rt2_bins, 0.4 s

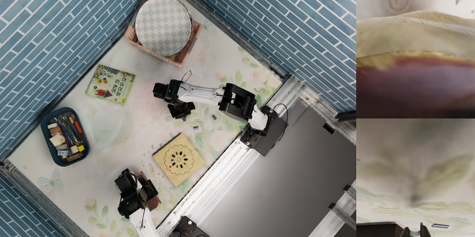R 301 -139 38, -32 24 -92, -51 -86 -5, 11. L 240 222 97, -2 1 -100, -34 -94 -1, 74. Camera 239 -26 1283, 6 -7 -100, -80 -60 0

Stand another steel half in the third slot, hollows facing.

0 129 127 145 120 83 145 231 128 128 128 128 128 128 163
